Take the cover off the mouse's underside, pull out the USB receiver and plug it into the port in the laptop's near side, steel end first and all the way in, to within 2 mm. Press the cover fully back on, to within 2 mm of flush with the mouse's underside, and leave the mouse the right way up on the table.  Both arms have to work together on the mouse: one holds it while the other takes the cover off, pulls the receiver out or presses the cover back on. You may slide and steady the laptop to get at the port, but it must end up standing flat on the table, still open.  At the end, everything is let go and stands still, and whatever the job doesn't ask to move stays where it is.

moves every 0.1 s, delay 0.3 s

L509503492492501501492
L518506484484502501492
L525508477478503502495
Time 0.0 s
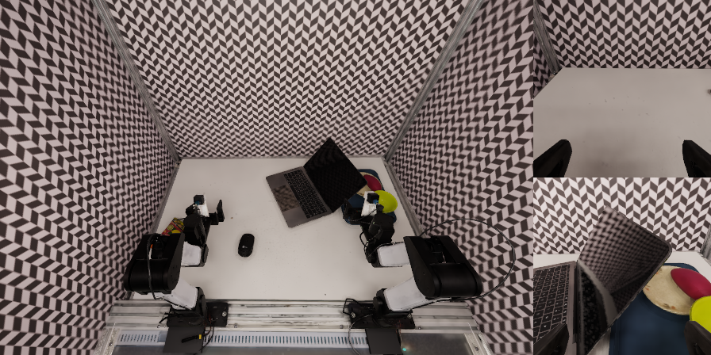C551 R587690373495517598600504505092 L436692374498518598600499502092

L524516474473502502500
L521527473468500503500
L520533471464499503500
L519532468464499504500
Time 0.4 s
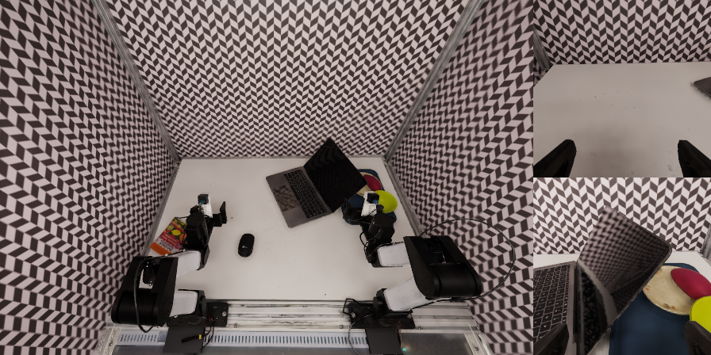C551 R587690373495517598600504505092 L444688369503528596600500496084

L518528467465499504500
L517525465467499505500
L517523464468499505500
L517520464468498505500
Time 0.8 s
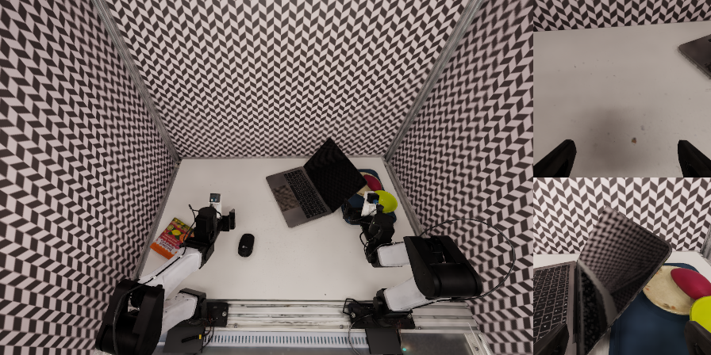C551 R587690373495517598600504505092 L452693363506552585600501492084

L516519464468498505500
L516518464469498505500
L515516463470498505500
L507512471478498504500
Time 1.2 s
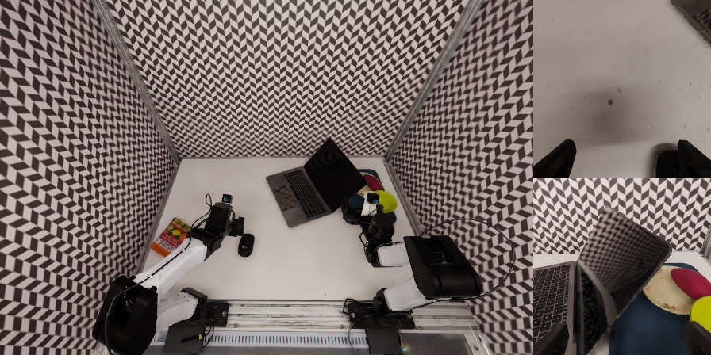C551 R587690373495517598600504505092 L463698354507576564599501488084

L507510472479498503500
L508508474480499503500
L512506476481500502500
L509504481485500502500
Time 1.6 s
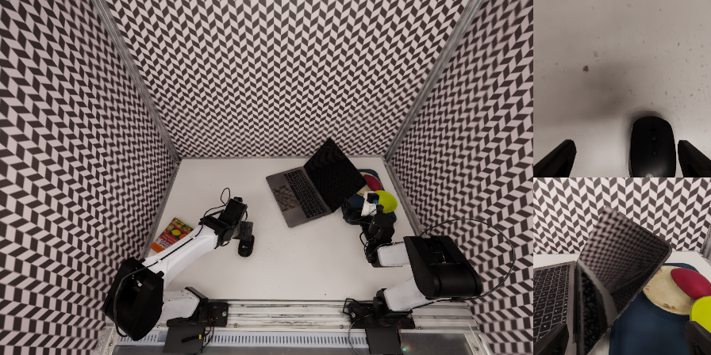C551 R587690373495517598600504505092 L467702346504589545599502487084

L505504482487499502500
L505503484488499502500
L506502485489499502500
L506501486489500501500
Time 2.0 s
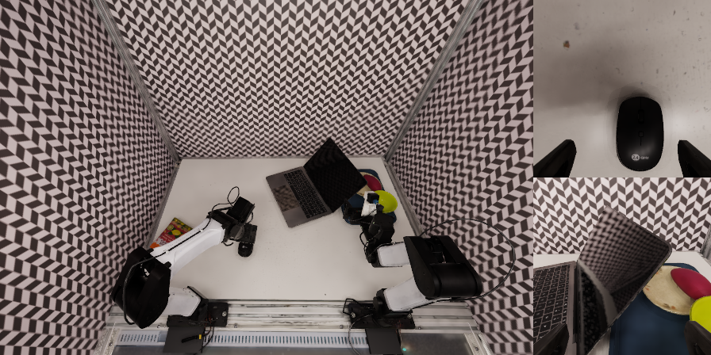C551 R587690373495517598600504505092 L471703342503595532599502486084

L505501486490499501500
L504501487490500501500
L505501486490500502500
L503500488492500502500
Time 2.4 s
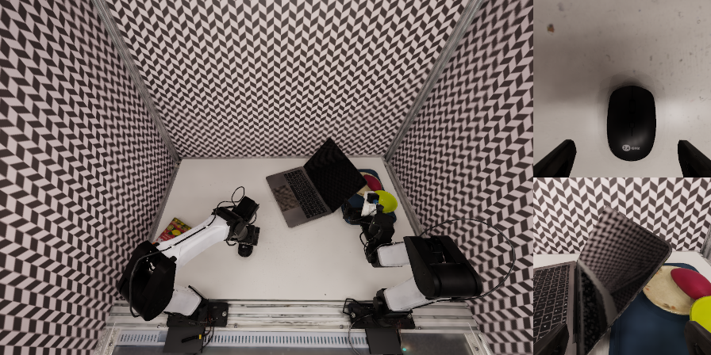C551 R587690373495517598600504505092 L473704340503597526599501485084

L501499490494499502500
L498499492495499501500
L498498494496499501500
L498498495496499501500
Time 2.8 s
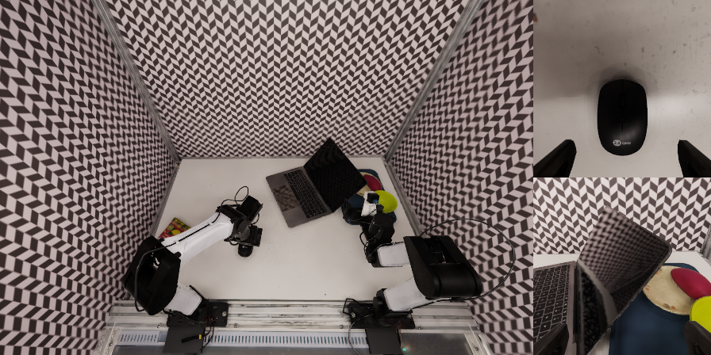C551 R587690373495517598600504505092 L475705338503598520599500484084

L498498495497499502500
L498499496497499502500
L498500497
L499501498
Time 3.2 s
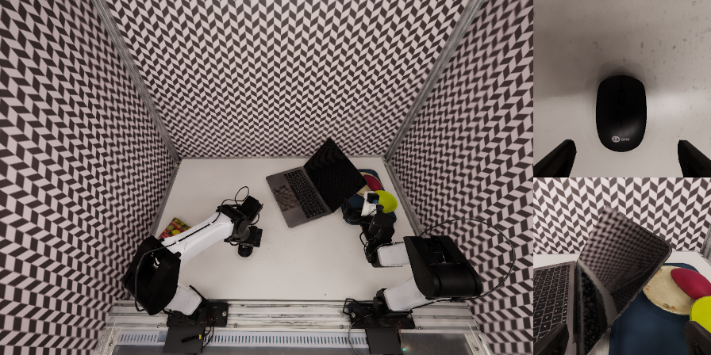C551 R587690373495517598600504505092 L476704337503598518599500485084

hold
hold
hold
hold
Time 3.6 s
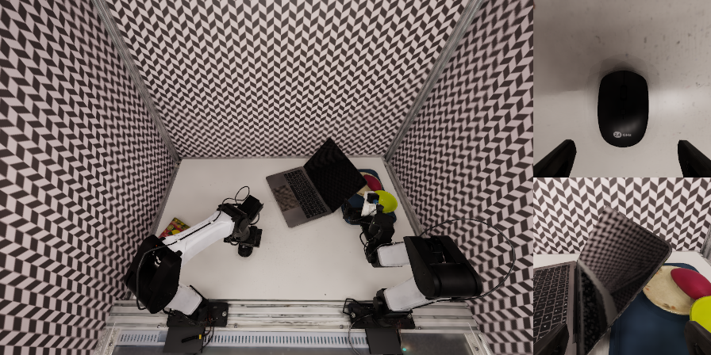C551 R587690373495517598600504505092 L475705336501599516599501486084

L500512502493501501494
L500521503487502502494
L500522502487502502500
L498521499490502501500
L498516498494502499500
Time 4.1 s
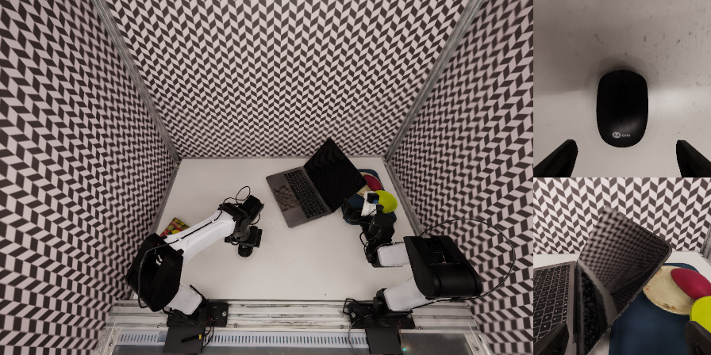C551 R587690373495517598600504505092 L476707337500599511599502485079

L498515499495502499500
L498515500496502499500
L498513500497502499500
L498512500
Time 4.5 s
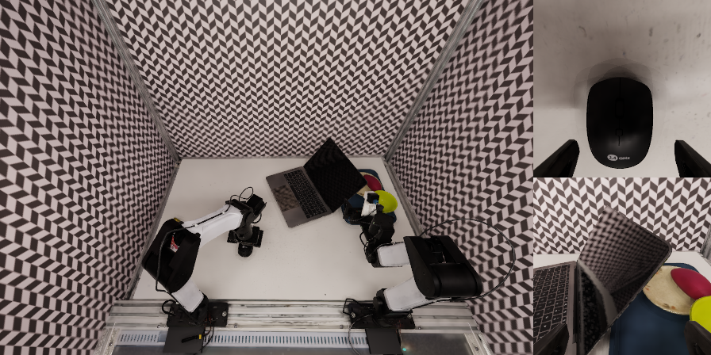C551 R587690373495517598600504505092 L476713337498600502599502485079

L498512499
L497514498
L496515497
L496514497
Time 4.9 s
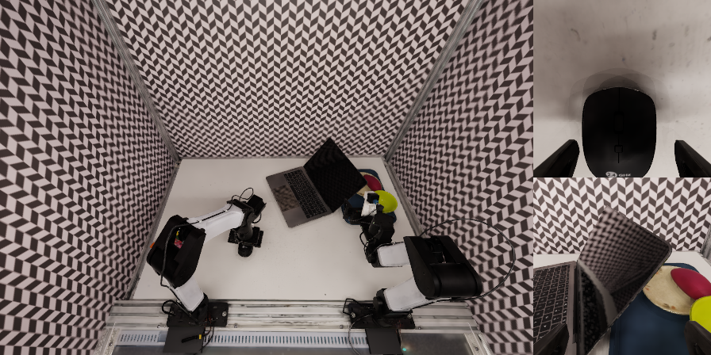C551 R587690373495517598600504505092 L476715337499600501599501484079

L496511497
L495508497
L495507496
L495506496
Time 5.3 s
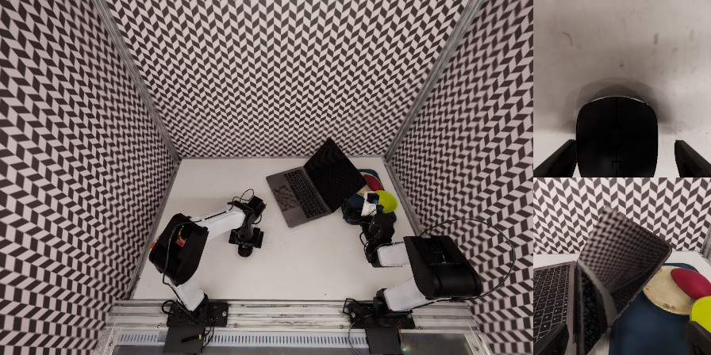C551 R587690373495517598600504505092 L476718338499600501599501484079

L495506495
L495506495
L495505496
L497503498
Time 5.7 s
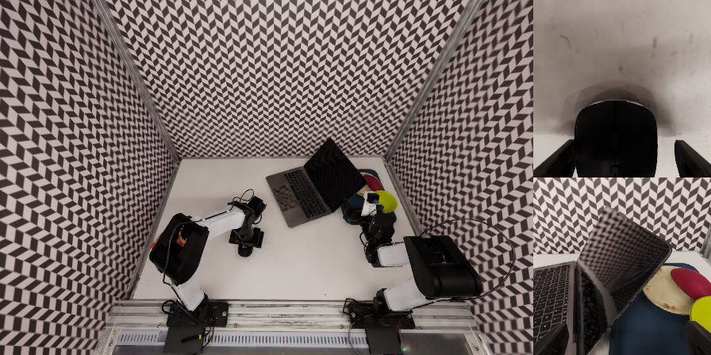C551 R587690373495517598600504505092 L476718338499600501599501484079

hold
hold
hold
hold
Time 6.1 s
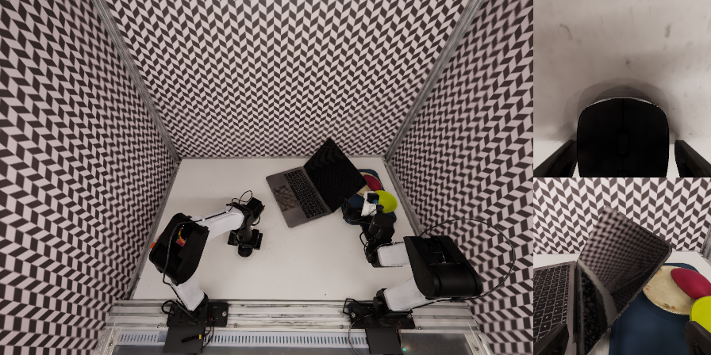C551 R587690373495517598600504505092 L475719337499600499599501483079

R500500500500500500460 L499500500500500501460
R500500500500500500460 L499500500500500501460
R500500500500500500460 L499499500500500501460
R500500500500500500468 L499499500500500500460
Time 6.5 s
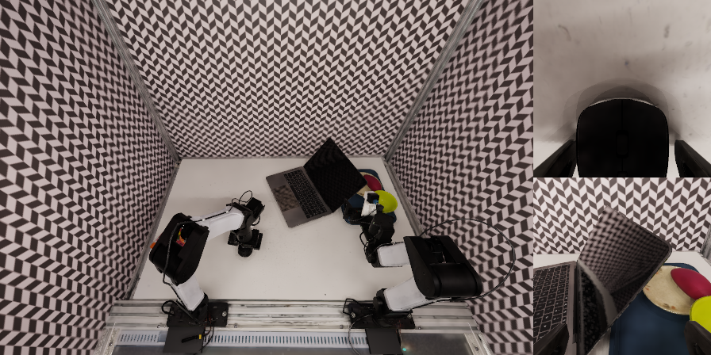C551 R587690373495517598600504505073 L475720337499600500599501483060

R490500503500494495478 L500499500500500500460
R479500507501487490494 L500498500500500500460
R471499510502482486500 L500496500
R464498512503479483500 L500494500
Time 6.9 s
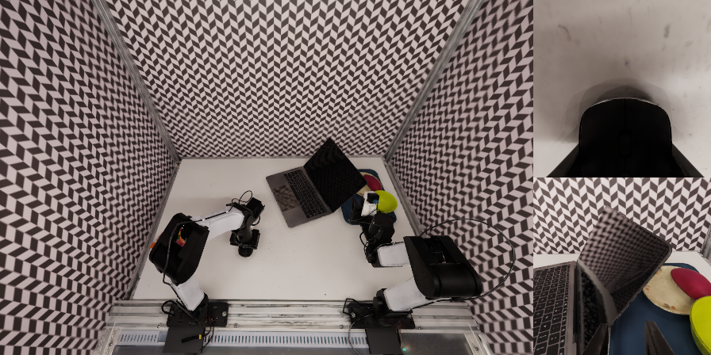C551 R587690373495517598600504505022 L475720337499600500599501483058

R462494512505477482500 L500490500
R461495510505476482500 L500486500
R463497508505477483500 L502472502500499497490
R464498506506478483500 L505458505501497493490
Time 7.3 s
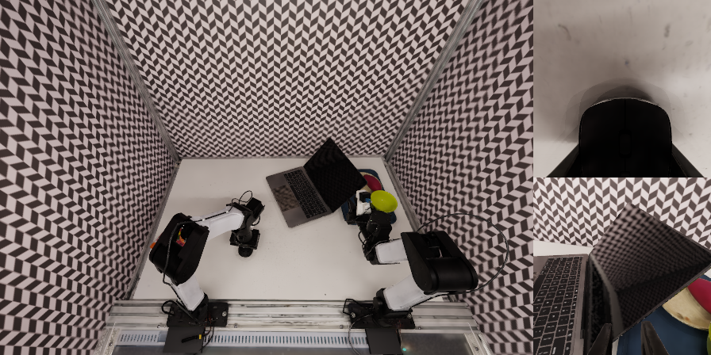C551 R579691376481518596597490521022 L475720336499600499599501483058

R471499504505482487500 L506457505502497492490
R470498503506482487500 L510464507503495487490
R468497503507480486500 L513475505502494482490
R464497503508478485500 L516480507501492478490
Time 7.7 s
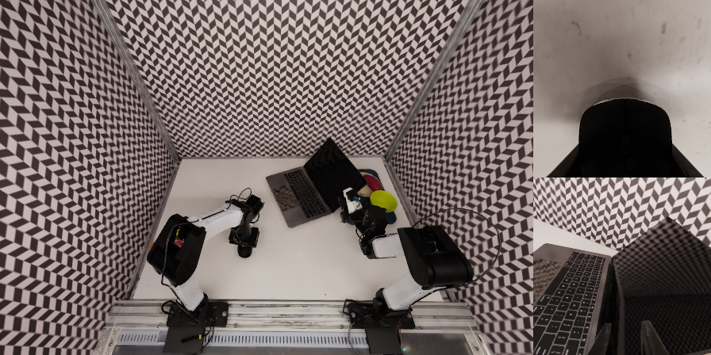C551 R570690378465518592588474539022 L475712338502600499599498485058

R463498501509476485500 L520480510502491474490
R463499499510476485500 L523481511503491472490
R463499497511476485500 L525480512503490471490
R464498496512476486500 L526479513504490471490
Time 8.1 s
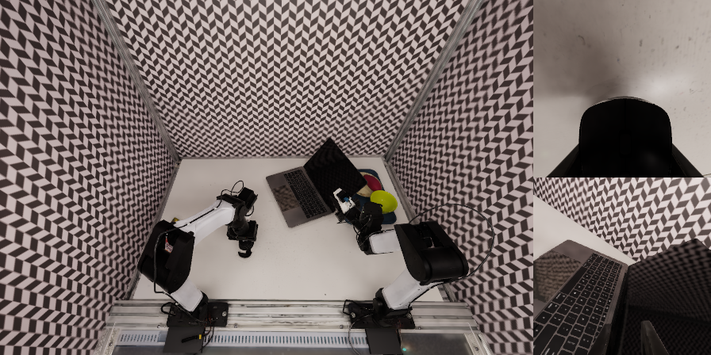C551 R562690379451518585576460552022 L477707339518598500598482492058

R464498495513476486500 L527477515505490470490
R466499493513476487500 L527476516505490470490
R466499492514476488500 L528474517506490469490
R467499490514476489500 L528473518506490469490
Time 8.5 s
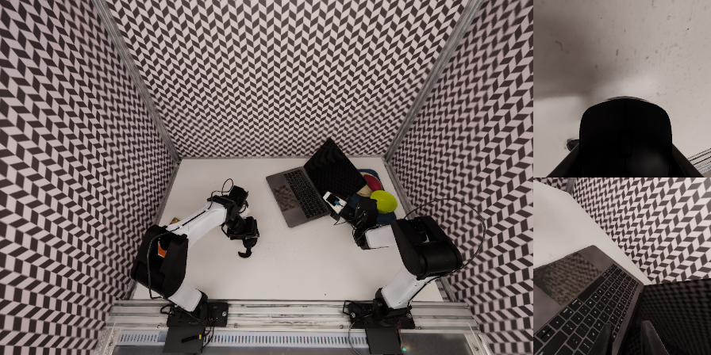C551 R552689379436517575557445561022 L482705341540592502592460503058

R467499490515476489500 L528471518506490469490
R468499488515475490500 L527469520507490468490
R469499487516476491500 L527467521507490468490
R471500486516476492500 L526465522508490468490
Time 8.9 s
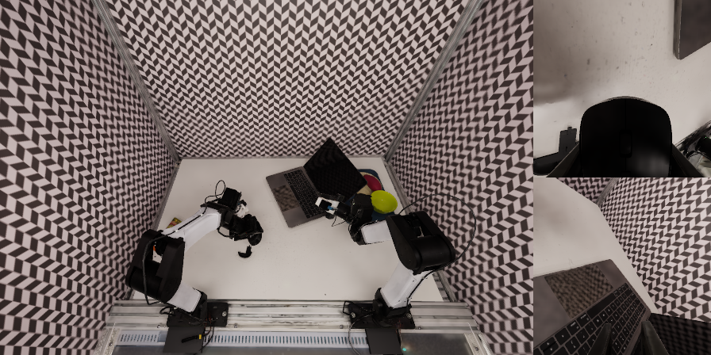C551 R543688377423516562536431562022 L487704343560580508579439513058

R471501484516476493500 L526462522509490468490
R473500484517476494500 L525460523510490467490
R474500483517476494500 L525458523510491467490
R475500482518476495500 L524456524511491467490
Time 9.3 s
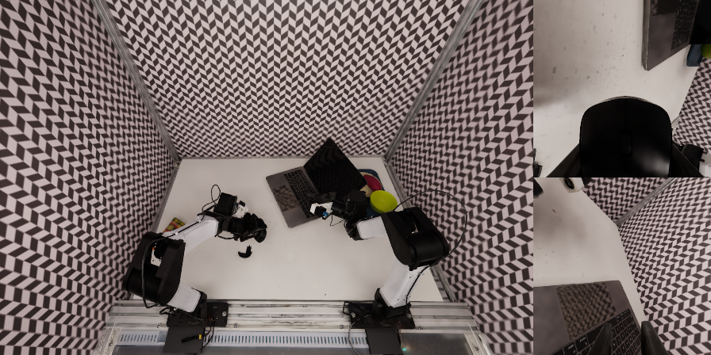C551 R535687374412514546517419556022 L492702346576563517560423522058

R476500482517477496500 L524456524511491467490
R483502485512482498500 L519461518510495475490
R485503486511484499500 L518459516511496476490
R487502487510485499500 L517457514512496477490
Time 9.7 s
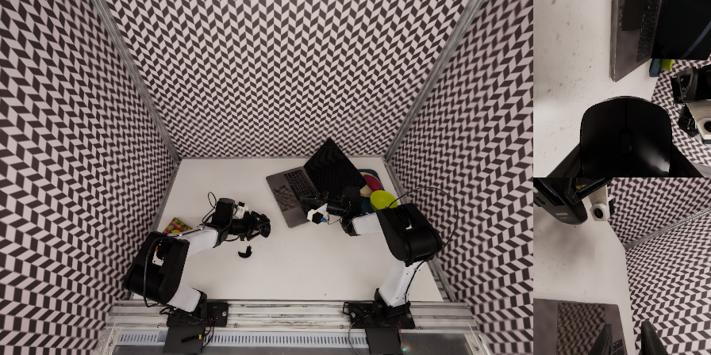C551 R528686371405511529502409541022 L497699351586543529535411527058

R486500488510485499500 L517462511512496478490
R489499490508488500500 L513467507510497483490
R490501491506489500500 L510466509511497484490
R491503491505489500500 L509465510511496484490
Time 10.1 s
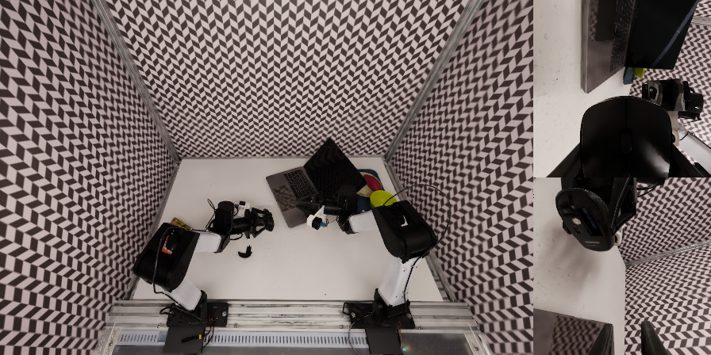C551 R525687368402510519496405532022 L500696354589529535520406528058

R490502491507489500500 L509469509510495484490
R490501490507488500500 L510471507509495484490
R491502491505490500500 L508469506510496485490
R493503493503492500500 L505469506511497488490
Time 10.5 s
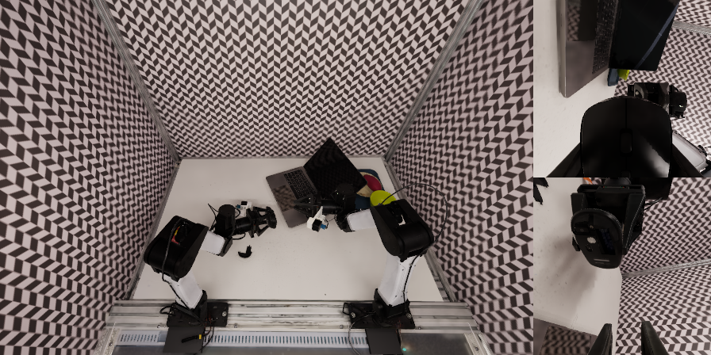C551 R522686366401509510494403522022 L503693356590517539507404527058

R496504495500495500500 L503471504510498491490
R497504497499496500500 L502473502510499493490
R497503498498497500500 L502477501509499494490
R497503498498497500500 L503479500508500495490
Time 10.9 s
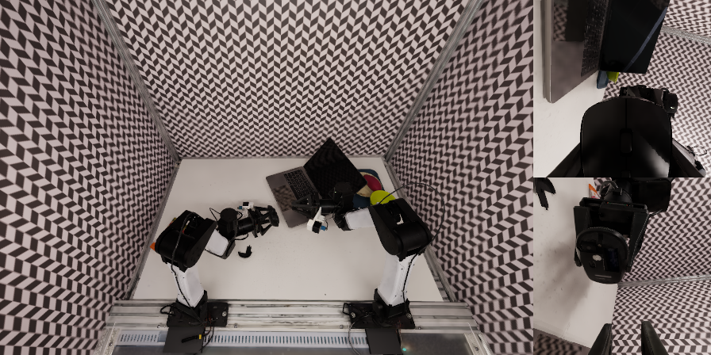C551 R521685364400508504493402516022 L505691357590510542499403526058

R497502499 L502482500507500496490
R498501499 L501486500506500497490
L500489500505500498490
L500492500503500498490
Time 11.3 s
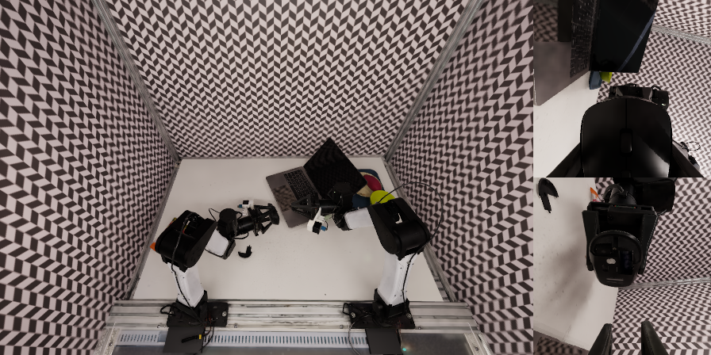C551 R520686363400508502492402516022 L505688357590506543496403523058

L500496500
L500498500
hold
hold
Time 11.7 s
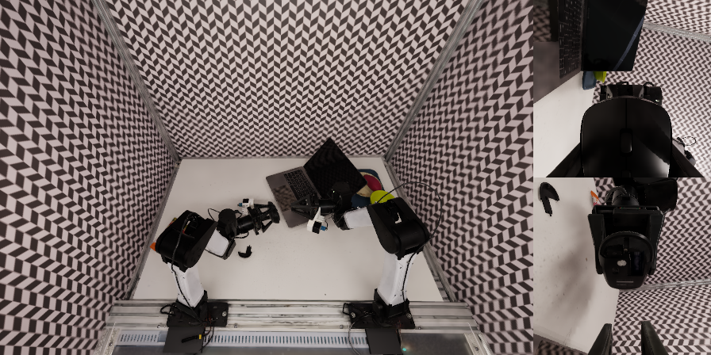C551 R520686363400508501492402517022 L505686357590502543493402519058

hold
R493501491500505499500
R487501484500508498500
R485501479500511498500
R491493488503510500500
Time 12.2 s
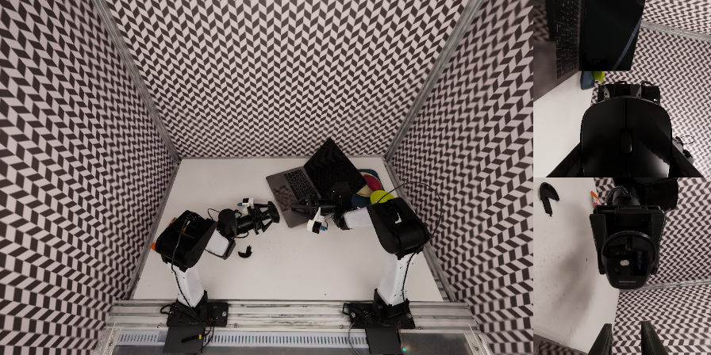C551 R520686363400508501492402517022 L505685357590502543493402518058

R495486496505511501500
R497486499505511501500
R497488495504510501500
R496487494504509501500
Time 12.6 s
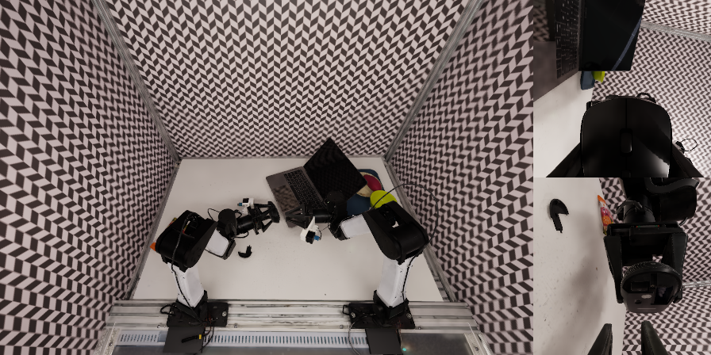C551 R515690356401512505490403521022 L505685357590502543493402518058

R497488496504508501500
R498488497504508501500
R498488496504508502500
R498488495503508502500
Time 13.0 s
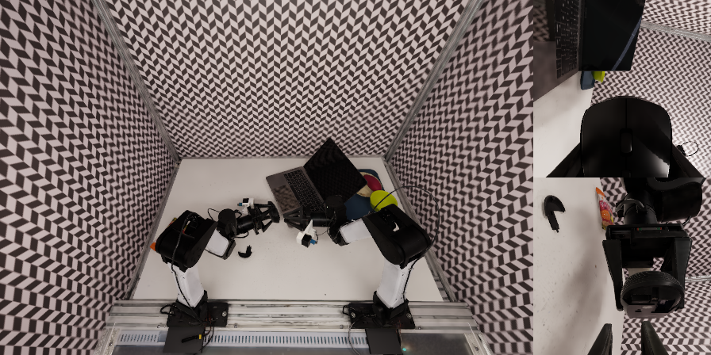C551 R512690353401513511489403521022 L505685357590502543493402518058

R500487498503507502500
R502486501504505502500
R504486503504504502500
R504487502504504502500
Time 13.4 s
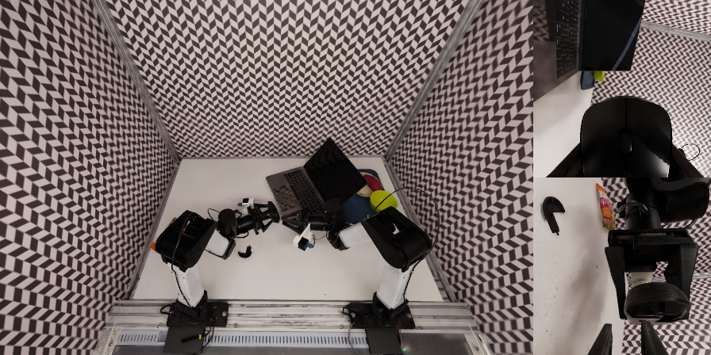C551 R511691351402514515489403522022 L505685357590502543493402519058

R504487501504503502500
R504487501504503502500
R503489501503502502500
R502494501502502502500
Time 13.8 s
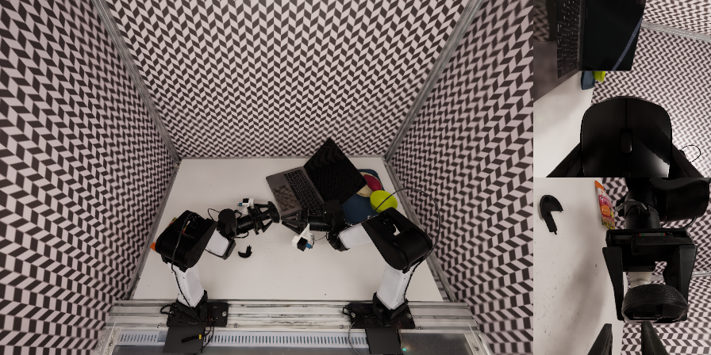C551 R511690352402514517490403521022 L505686357590502543493402519058

R502499501
hold
hold
hold
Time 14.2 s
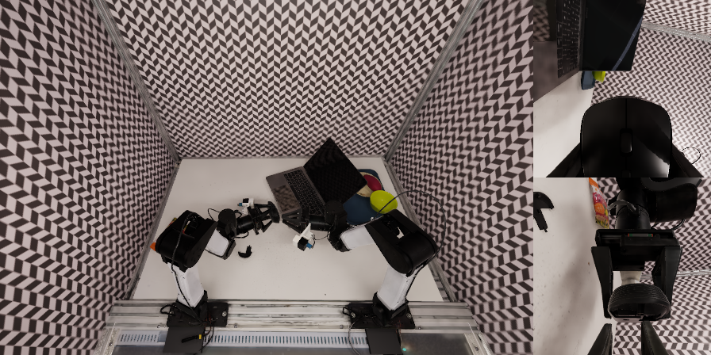C551 R511687351402511518492402518022 L505686357590502543493402519058

hold
R500502500
R499502500
R499502499
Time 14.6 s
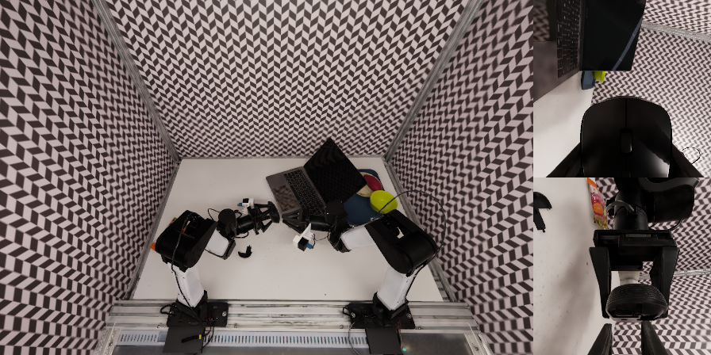C551 R511687351402511518493402517022 L505686357590502543493402519058

R500502500
R500502500
R498503499
R495504497
R495504498
R493504496
R493505496
R492505496
R492505497
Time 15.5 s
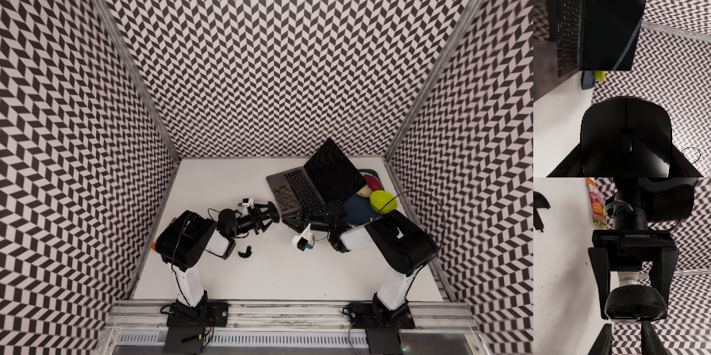C551 R511686351402510519493402517022 L505686357590502543493402519058

R494505498
R496504499
R498504500
R498503499
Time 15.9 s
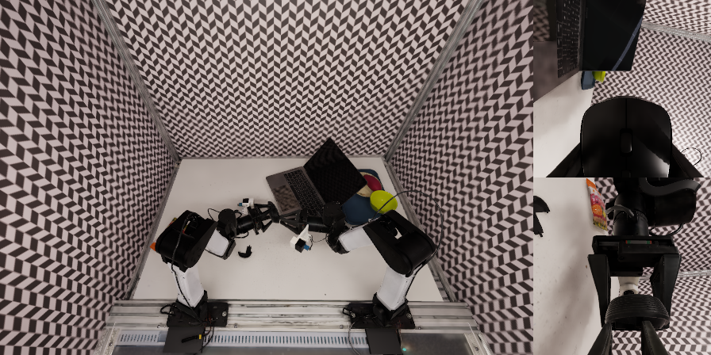C551 R509687350402511519493402517022 L505686357590502543493402519058

R498503499
R498503499
R498503499
R498502499
hold
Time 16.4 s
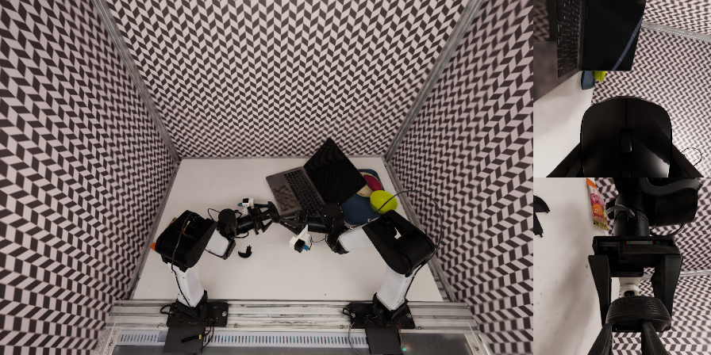C551 R509687350402511519492402518022 L505686357590502543493402519058

hold
hold
R500500500500500500479
R500500500500500500479
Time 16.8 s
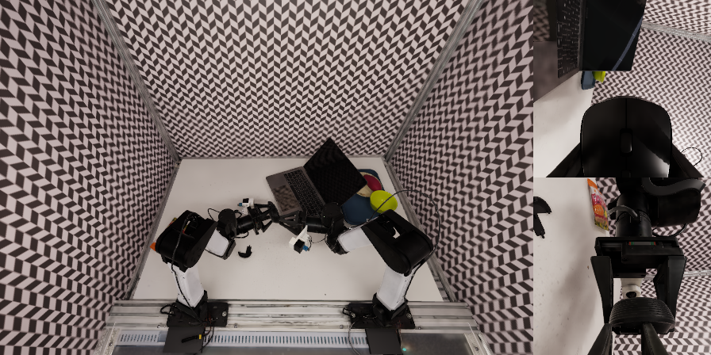C551 R508688350402511519492402518022 L505686357590502543493402519058

R500502500499500499488
R500502500499500499488
R500502500499500499488
hold
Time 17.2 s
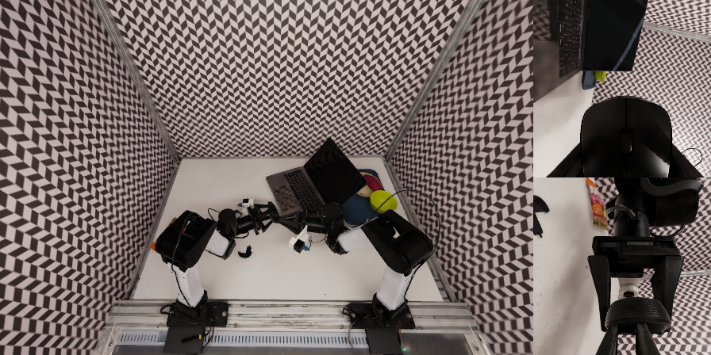C551 R508687350402511519493402517013 L505686357590503543494402520058

hold
R501502500
R502502501
R504502502
R507501503
R513501506
R518502507
R529503514495502499490
R537504519491506499490
R531504517486509500490 L497501495501502506490
R521500511483511501490 L494506490499504512490
R512497506481512502490 L491510485498506517490
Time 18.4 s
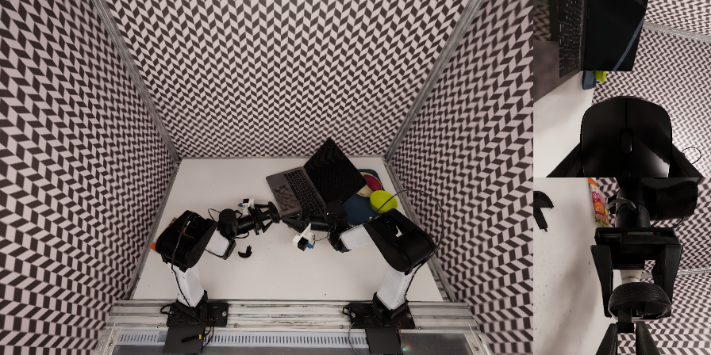C551 R513689353403512520492402521013 L505686357590502543493402519058

R511495509481514503490 L489516482496508520490
R513497511480516503490 L489527479493508523490
R514500511479518503490 L489533478491509524490
R515500511479519503490 L489531478491509524490
